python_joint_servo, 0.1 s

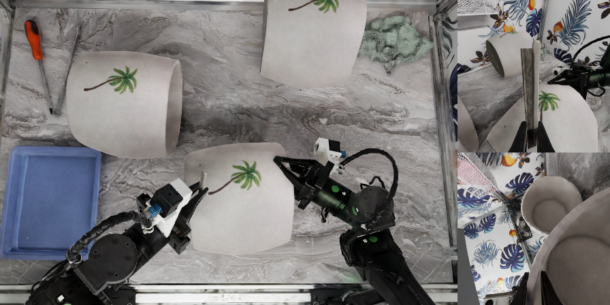R joints 16 72 23 42 -41 107, 302 -106 198, 54 84 -9, -36 14 -92, 12. L joints -48 56 49 -11 -1 -6, 241 43 291, 65 -69 -31, -70 -71 10, 11. Camera 199 5 902, 17 -2 -98, 0 -100 2
right.servo_j([0.280, 1.248, 0.405, 0.730, -0.722, 1.875])
right.gripper.move(0.012)
left.servo_j([-0.833, 0.981, 0.863, -0.191, -0.011, -0.110])
left.gripper.move(0.011)

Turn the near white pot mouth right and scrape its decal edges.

right.servo_j([0.238, 1.271, 0.383, 0.855, -0.656, 1.791])
right.gripper.move(0.000)
left.servo_j([-0.839, 0.994, 0.857, -0.162, -0.008, -0.120])
left.gripper.move(0.000)
